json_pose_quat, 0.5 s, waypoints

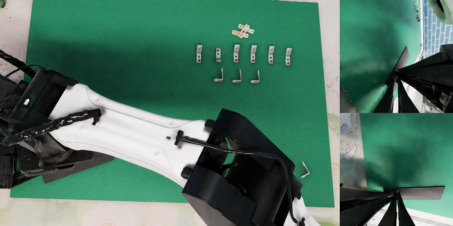R 207 107 23, -2 7 -100, 19 -98 -8, 1. L 198 133 19, 9 -85 -52, -19 -53 83, 6. Camera 1 -3 854, 32 -8 -94, -4 -100 7
{"right": {"position": [0.207, 0.107, 0.023], "rotation": [0.038, -0.995, -0.094, 0.008], "gripper": 0.001}, "left": {"position": [0.198, 0.133, 0.019], "rotation": [0.481, 0.870, -0.062, 0.085], "gripper": 0.006}}

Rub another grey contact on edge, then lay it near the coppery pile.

{"right": {"position": [0.233, 0.030, 0.020], "rotation": [0.037, -0.995, -0.091, 0.018], "gripper": 0.000}, "left": {"position": [0.185, 0.142, -0.003], "rotation": [0.442, 0.895, -0.035, 0.053], "gripper": 0.007}}
